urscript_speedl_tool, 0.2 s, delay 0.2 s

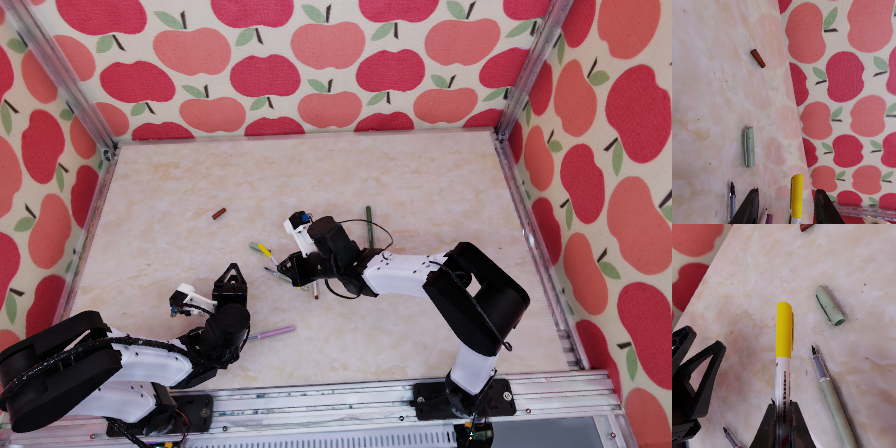R -121 825 410, -78 57 24, 60 57 56, 9. L -229 815 388, -9 22 97, 17 -96 23, 36. Camera 913, -1 84 54, 100 1 0

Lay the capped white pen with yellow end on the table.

speedl(in_tool([0.089, 0.260, 0.024, -1.25, 0.19, 0.12]), a=5) # right
rq_move(255) # right
speedl(in_tool([0.002, 0.000, 0.001, -0.01, -0.02, 0.00]), a=5) # left
rq_move(158) # left
